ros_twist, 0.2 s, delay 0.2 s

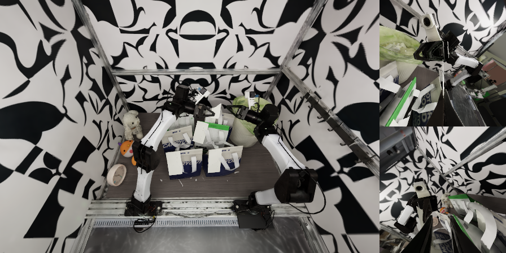R 400 -160 408, 49 87 5, 65 -33 -68, 31. L 356 -65 405, -27 -96 -10, -80 16 58, 0. Camera -118 61 893, 63 -2 -78, -1 -100 1

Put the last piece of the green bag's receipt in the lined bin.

right_twist: {linear: {x: -0.006, y: 0.003, z: 0.004}, angular: {x: -0.01, y: -0.04, z: 0.01}}
right_gripper: {position: 0.032}
left_twist: {linear: {x: 0.000, y: 0.000, z: 0.000}, angular: {x: 0.00, y: 0.00, z: 0.00}}
left_gripper: {position: 0.000}
